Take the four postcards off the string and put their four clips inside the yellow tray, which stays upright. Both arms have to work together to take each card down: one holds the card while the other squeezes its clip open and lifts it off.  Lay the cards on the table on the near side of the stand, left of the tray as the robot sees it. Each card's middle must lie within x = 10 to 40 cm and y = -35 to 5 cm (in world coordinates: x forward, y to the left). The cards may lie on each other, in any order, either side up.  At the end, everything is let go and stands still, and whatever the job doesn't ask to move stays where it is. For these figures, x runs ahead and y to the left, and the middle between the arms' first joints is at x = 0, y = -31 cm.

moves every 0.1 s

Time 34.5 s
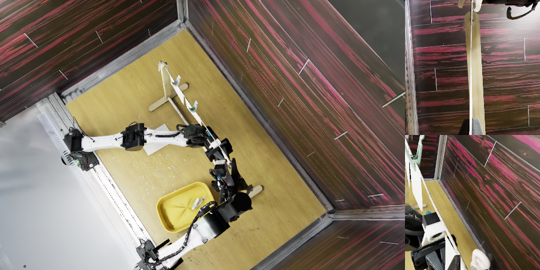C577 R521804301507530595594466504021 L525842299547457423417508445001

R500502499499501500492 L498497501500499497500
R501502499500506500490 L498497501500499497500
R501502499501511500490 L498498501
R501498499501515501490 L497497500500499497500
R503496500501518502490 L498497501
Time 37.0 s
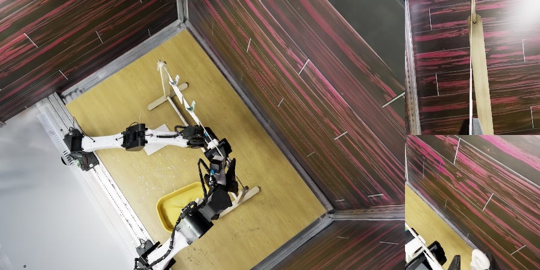C577 R521796300535529589591467475021 L524843299545454424418512444001

R500498501 L503507500501501504500
R499498501 L502506500501501503500
R500498501 L501505500
R500498501 L500504499
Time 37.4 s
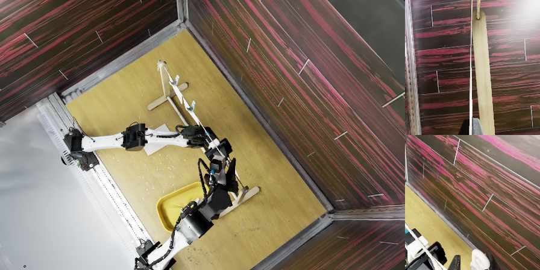C577 R521796300535528589591467475021 L524844300546455424418510444001

L500504498
L499503498
L499502499
L500502499
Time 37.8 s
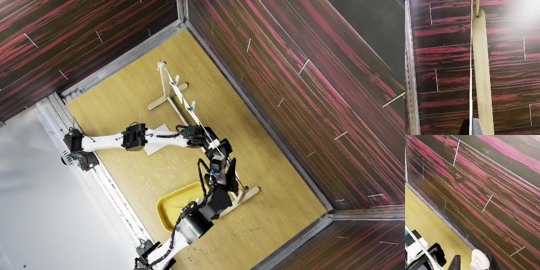C577 R521796300535528589591466475021 L524844299546456423417510445001

hold
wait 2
R490496493500501500490 L496510498498498504500
R479492486 L492520496495496509500
R468496478 L484516495493495511500
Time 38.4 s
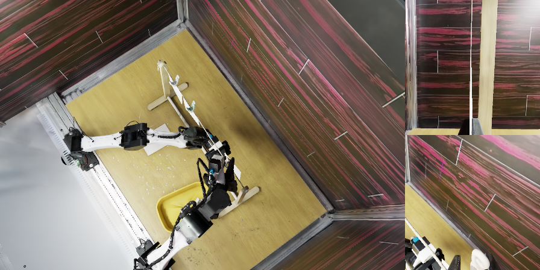C577 R519797300534529589592468476021 L525860300554463424418495443001

R460497469 L474486497492493505500
R462496467501503498490 L469459495493493498500
R467500471502504497490 L466452497493493496500
R474512476501505498490 L465460501492493497500
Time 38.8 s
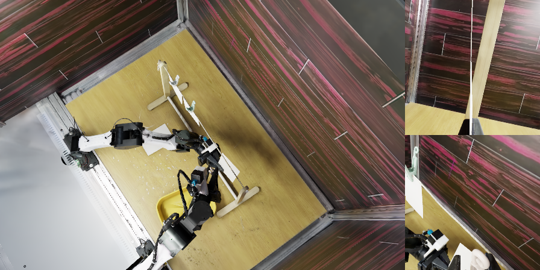C577 R506798292533529590592468477021 L518863299564468430423480439001

R480525480499505501490 L467473504492494500500
R485529482498506502490 L467482506491495503500
R487528483497507502490 L466483506491495504500
R488529483497507503490 L466480506491495503500
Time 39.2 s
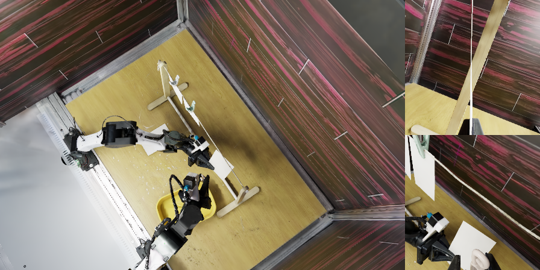C577 R499810287534535587593471476021 L509869302572473436431464437001

R489531483495508504490 L465477507491495502500
R490534483494508505490 L465477508491496502500
R491534485494508505490 L465480508492496503500
R492538485492509506490 L465482509492496503500
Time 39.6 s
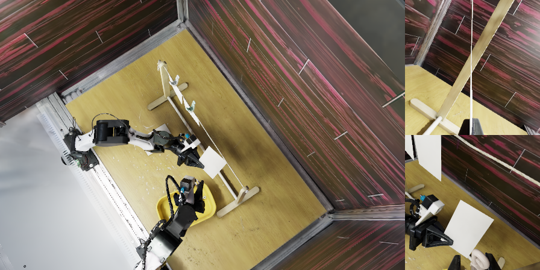C577 R495822284535543583593475474021 L499873304578479440439450438001

R493540484491509507490 L465484510491496504500
R494539484491509508490 L467484510492496503500
R494542483490509509490 L467486512491496503500
R493545483489509509490 L467486514491495504500
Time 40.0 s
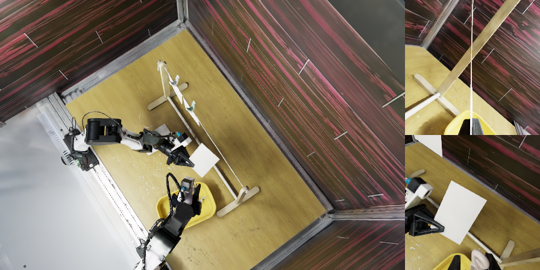C577 R493834283535553577594481471021 L488878306582487444450436441001

R493545483488509509490 L468487514492495503500
R492546482488509510490 L468487514492496504500
R493546482488509510490 L468490514492496504500
R492545481488509509490 L470491514492496504500
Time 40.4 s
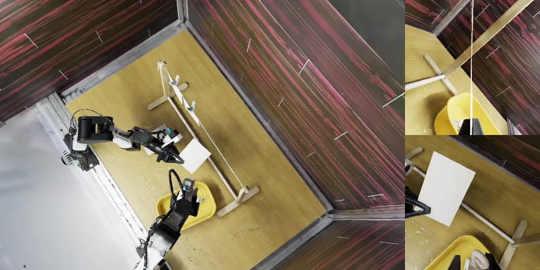C577 R490848281533565569594488467021 L478882310586494449462426445001

R492545482488509509490 L470495513492496505500
R492545482488509509490 L470496513492496506500
R493544482489508509490 L470497513492497506500
R493545482488508509490 L471499514492497507500
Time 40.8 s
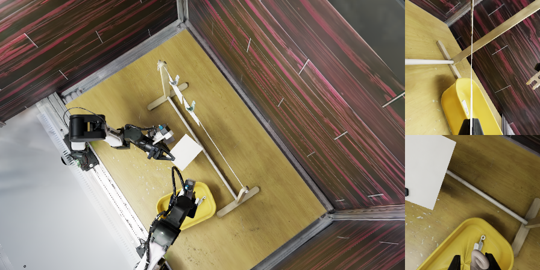C577 R488861278530574560593493463021 L468887315588502453475417450001

R492547482488508509490 L471502513492497508500
R492546484488507508490 L471504511493498508500
R493549485488507508490 L471505510493499508500
R495549486489506507490 L471507511492500508500
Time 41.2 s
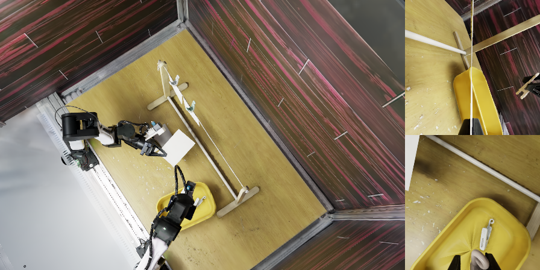C577 R485875275524583550591498459021 L459893320590511457490410457001

R496545488491506506490 L472508510492500508500
R497544489493505505490 L473510509492501509500
R498544492494505503490 L474510508492501509500
R498543492495504502490 L475509508493501508500
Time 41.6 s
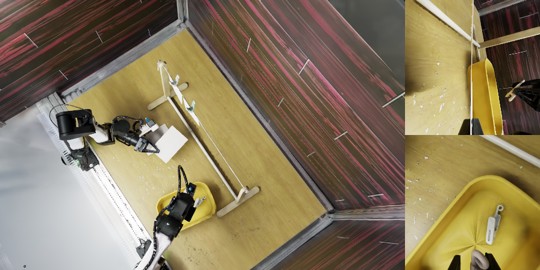C577 R483890273520588543589501455021 L450900325589520458505406465001

R499540494496503501490 L477510507493501508500
R501533495498502500490 L480509505493502507500
R502528496 L484506503494502506500
R501523496 L487504501495503504500
